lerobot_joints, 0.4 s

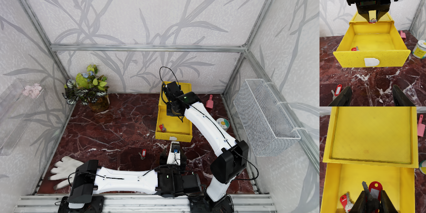R joints 30 99 102 -66 19 27, 386 -148 254, 53 -6 -84, -5 -100 4, 24. L joints -87 115 96 -48 -68 -65, 179 -120 221, 93 -10 -35, -11 -99 -1, 64. Camera -108 -49 898, 63 -1 -78, 0 -100 1
{"right_j1.pos": 30.5, "right_j2.pos": 99.3, "right_j3.pos": 101.7, "right_j4.pos": -65.6, "right_j5.pos": 18.5, "right_j6.pos": 26.8, "right_grip.pos": 27, "left_j1.pos": -86.6, "left_j2.pos": 114.7, "left_j3.pos": 95.7, "left_j4.pos": -48.3, "left_j5.pos": -68.3, "left_j6.pos": -65.2, "left_grip.pos": 70}

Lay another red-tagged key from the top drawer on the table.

{"right_j1.pos": 21.1, "right_j2.pos": 94.3, "right_j3.pos": 105.2, "right_j4.pos": -77.7, "right_j5.pos": 8.0, "right_j6.pos": 14.3, "right_grip.pos": 24, "left_j1.pos": -86.6, "left_j2.pos": 114.8, "left_j3.pos": 95.7, "left_j4.pos": -48.3, "left_j5.pos": -68.3, "left_j6.pos": -65.2, "left_grip.pos": 71}
